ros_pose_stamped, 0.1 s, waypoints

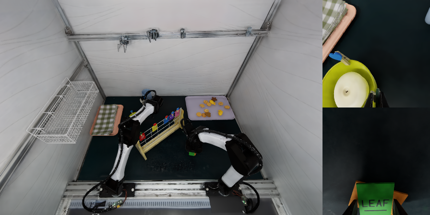R 221 -159 15, -1 -1 -100, -20 -98 1, 39. L 514 195 84, 44 59 -68, 54 -78 -32, 7. Camera -121 33 895, 64 1 -77, -1 -100 -2
right_pose: {position: {x: 0.2210, y: -0.1594, z: 0.0150}, orientation: {x: 0.995, y: -0.101, z: -0.006, w: 0.003}}
right_gripper: {position: 0.0392}
left_pose: {position: {x: 0.5136, y: 0.1949, z: 0.0836}, orientation: {x: -0.890, y: -0.216, z: -0.310, w: 0.256}}
left_gripper: {position: 0.0074}

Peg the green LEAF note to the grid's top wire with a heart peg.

right_pose: {position: {x: 0.2191, y: -0.1594, z: 0.0111}, orientation: {x: 0.995, y: -0.100, z: -0.008, w: 0.007}}
right_gripper: {position: 0.0249}
left_pose: {position: {x: 0.5136, y: 0.1849, z: 0.1236}, orientation: {x: -0.890, y: -0.217, z: -0.311, w: 0.254}}
left_gripper: {position: 0.0000}
